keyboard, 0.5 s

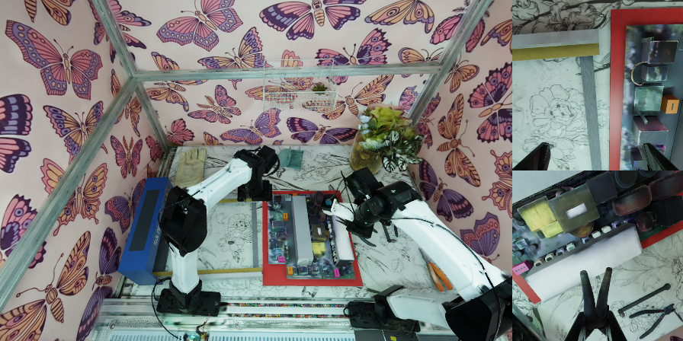R 275 706 351, -4 97 22, 41 -19 89, 19. L -28 756 483, 2 99 14, 100 -2 -3, 74. Camera 885, -3 77 63, 100 4 0

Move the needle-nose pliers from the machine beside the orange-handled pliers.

R> d53 s7 k2 e12 l3 x19 L> d26 s9 x1
